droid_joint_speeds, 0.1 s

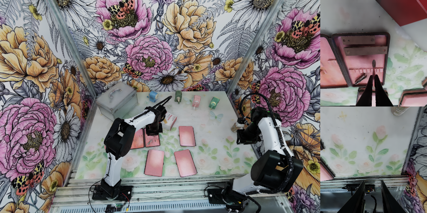R joints -20 88 78 -81 0 -21, 242 -394 154, -1 0 -100, 0 -100 0, 33. L joints -32 117 88 -59 1 -39, 333 98 42, 2 -3 -100, 13 -99 3, 6. Camera -130 66 885, 64 0 -76, 3 -100 2

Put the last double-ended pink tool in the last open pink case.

[0.00, 0.00, 0.00, 0.00, 0.00, 0.00, 0.66, 0.00, 0.01, -0.04, -0.03, 0.00, 0.00, 0.99]
